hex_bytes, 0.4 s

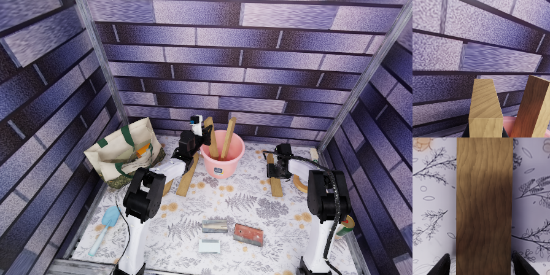R 361 864 587, 4 91 40, 100 0 -9, 60. L 16 639 702, 52 -5 85, 82 -25 -51, 18. Camera 885, 0 71 70, 100 -1 0

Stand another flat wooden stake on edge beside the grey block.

7F58117147F77EA7EBAF680D8048007FE80B7FD419
